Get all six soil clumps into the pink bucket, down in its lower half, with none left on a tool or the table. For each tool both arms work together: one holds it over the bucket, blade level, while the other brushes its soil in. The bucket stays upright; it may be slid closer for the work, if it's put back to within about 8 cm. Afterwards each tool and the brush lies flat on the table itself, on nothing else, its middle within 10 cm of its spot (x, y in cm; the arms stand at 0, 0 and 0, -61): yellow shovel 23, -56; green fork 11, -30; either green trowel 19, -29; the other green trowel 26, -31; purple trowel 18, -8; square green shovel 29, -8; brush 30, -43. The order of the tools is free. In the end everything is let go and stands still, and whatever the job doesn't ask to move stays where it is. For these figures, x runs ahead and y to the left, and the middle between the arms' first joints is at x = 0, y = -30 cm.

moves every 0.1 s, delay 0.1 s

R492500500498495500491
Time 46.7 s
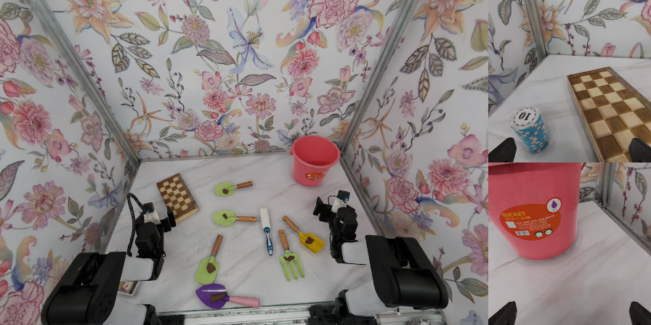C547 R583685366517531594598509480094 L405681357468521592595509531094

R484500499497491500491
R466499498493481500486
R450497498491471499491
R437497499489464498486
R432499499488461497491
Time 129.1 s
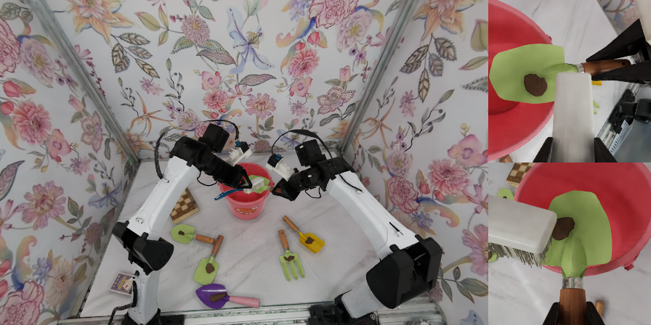C547 R522650355443577527559516579022 L499637353565575506563450441033

R499495499 L502494500
R500496499 L501494500
R500496499 L501495500
R500496499 L501495500
R500496498 L500496500
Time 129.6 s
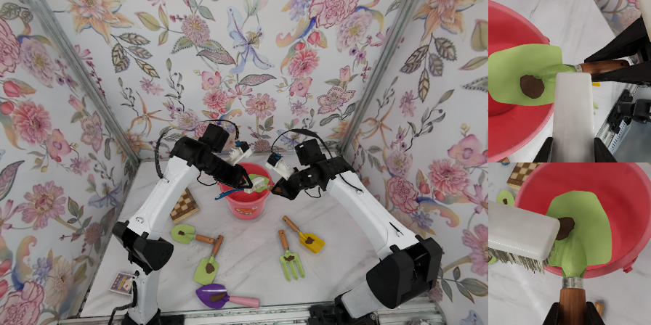C547 R522649356442577528559515579022 L500637353566575506562449440033

R500497498 L500496499
R500498498 L500498499
L500498499
hold
hold
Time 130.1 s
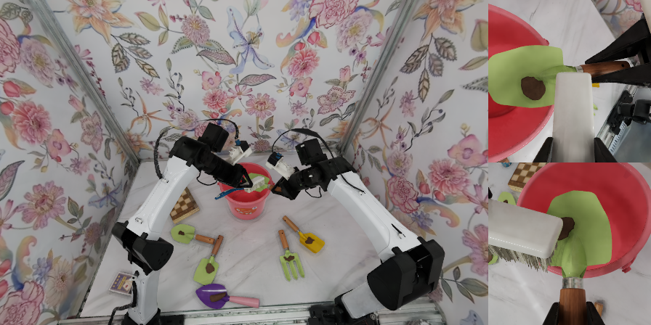C547 R522648355442576529559515580022 L500636353567574506562449440033

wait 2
L501505503501500496490
L502510507502501493490
L503514506501501493490
L504512509502501494490
L503513509501500496490
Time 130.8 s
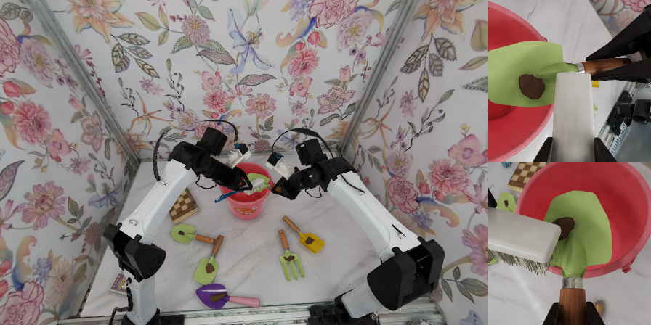C547 R522648355442576529559515580022 L500639353569572507560448439033

L502515506501500497490
L501513504
L500510504
L500509504
L500509503
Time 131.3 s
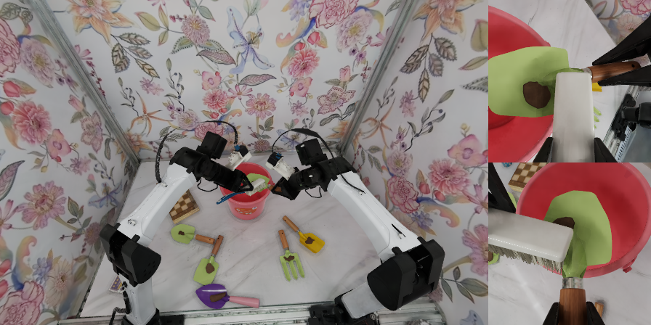C547 R522648355442576528559515580022 L500642354571570509558449437033

L499509502
L499509502
L499509502
L498510503
L496509505
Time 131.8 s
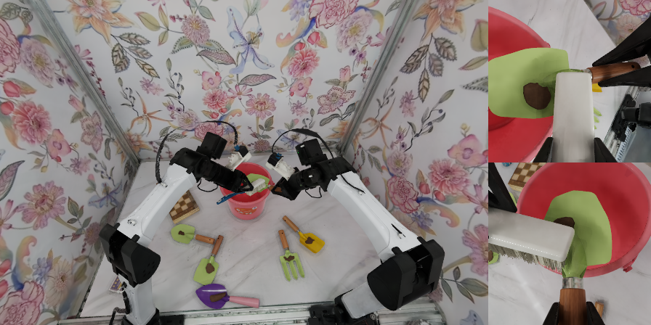C547 R522649355442577528559515580022 L500642354572569509558448437033

L495509506498498501490
L494508507
L494509507
L493509507498498501490
L493510507498498501490
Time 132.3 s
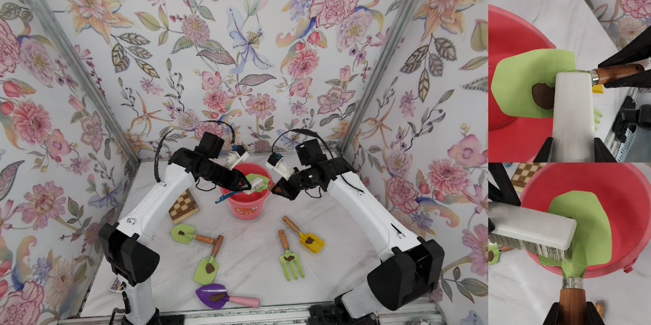C547 R521649355442576528558515580022 L499643356572569510559448438033

L493510507498498501490
L493508507
L492507507499498501490
L492506507499498501490
L493506507499498501490
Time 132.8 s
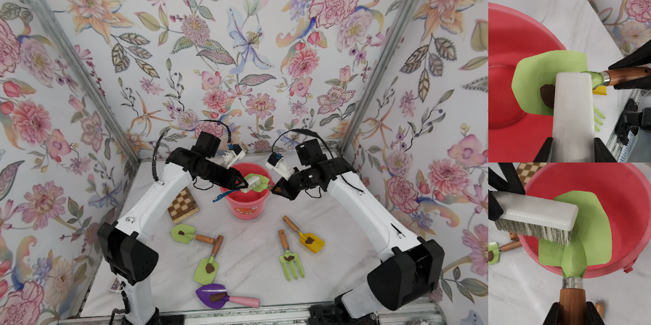C547 R521649355442576528558515580022 L496643358572569512560447440033

L492506506
L492507506498498501490
L492507506498498501490
L491508507499497501490
L490509508498497501490
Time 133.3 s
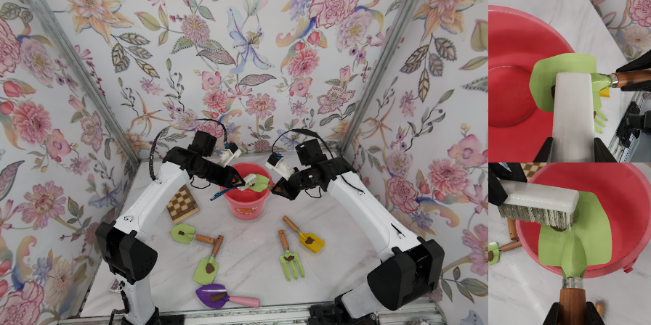C547 R521649355442576528558515580022 L493644360571569514562447442033

L487508510498496501490
L482507512498495502490
L479509514498494502490
L478510514498494502490
L477512514498494502490
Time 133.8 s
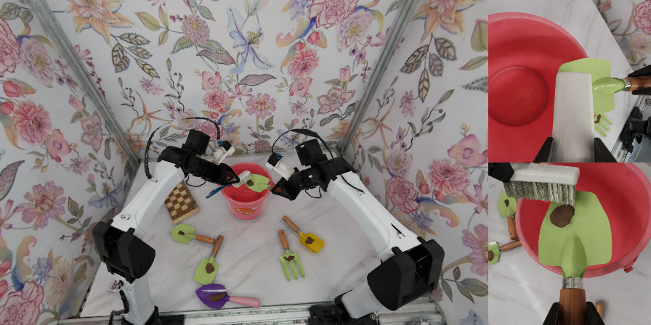C547 R522649355442576528559515580022 L488644365571568517565447445033

L476513515499493502490
L478505514499494501490
L479496513500494501490
L483484510501495501490
L486477508500496501490
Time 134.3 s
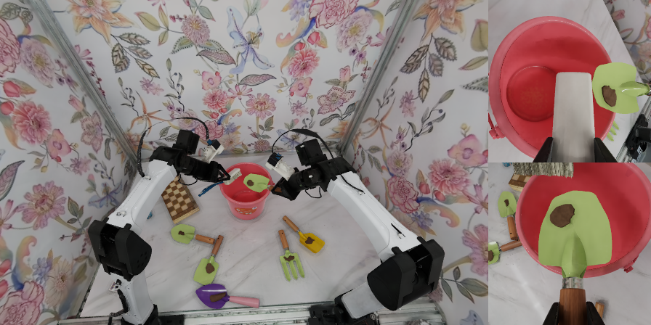C547 R522649355442577528559515580022 L479646370569569523569446451033

L491485504499497502490
L494501502496498503490
L496519500492499504490
L496521501492499504490
L497519503493499503490
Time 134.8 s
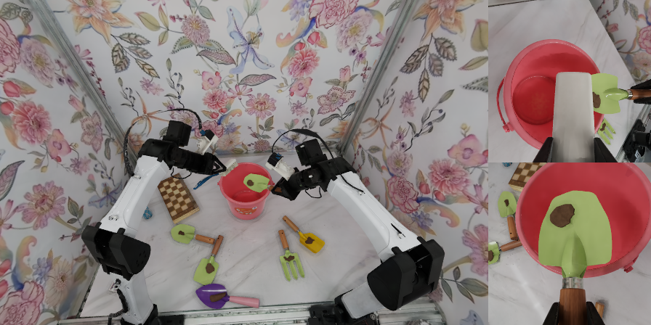C547 R522649355442577528559515580022 L477636370570566527569448450033

L497517503494499503490
L497514503496499502490
L498508502
L499502501
hold
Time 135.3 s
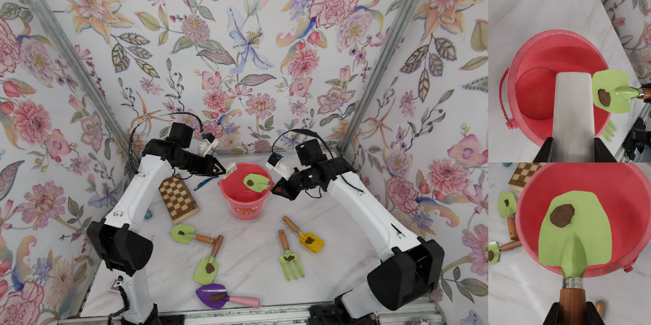C547 R522649355442577528559515580022 L476640371568569524571447453033

hold
L505499496
L510497492
L523492481500500501490
L535486472501501502490
L545479464
L545473461504500500490
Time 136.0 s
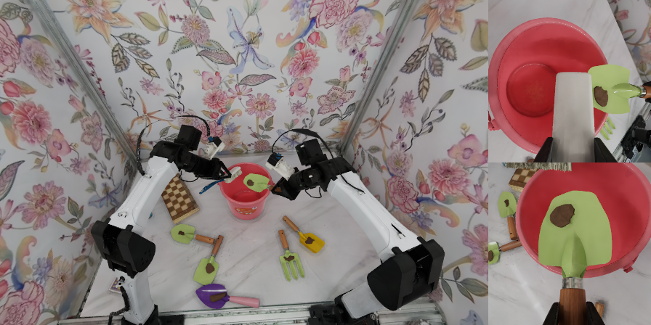C547 R521649355442576528559515580022 L483643367566572521572448454033

L536477465504498500490
L531483470504497500490
L518494483504496500490
L509500493504496499490
L502496500504496498490
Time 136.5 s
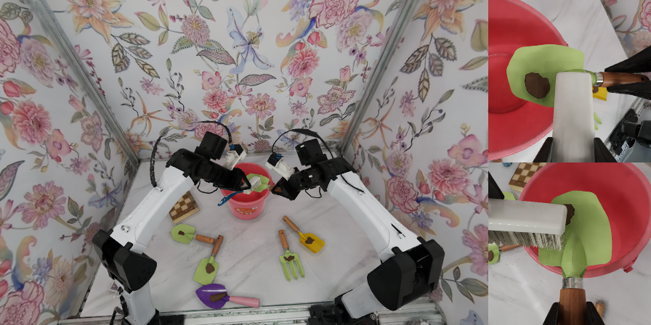C547 R521649355442576528559515580022 L498641354564575519572450452033

L501489502505497497490
L501485500505498497490
L500485498505499497490
L500485497504499497490
L500485497504499497490
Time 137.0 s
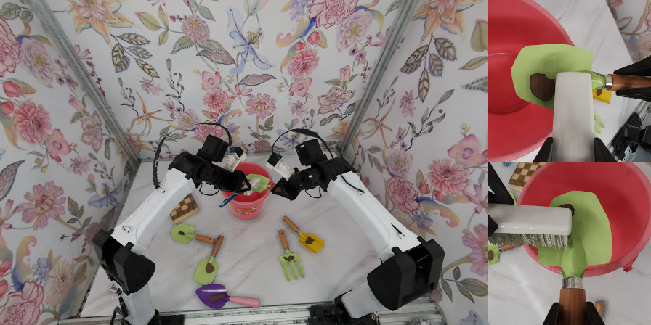C547 R522649355442577528559515580022 L498643355563575521574451454033

L501485498504500497490
L502490498503500498490
L502497499
L501502500
L501504500
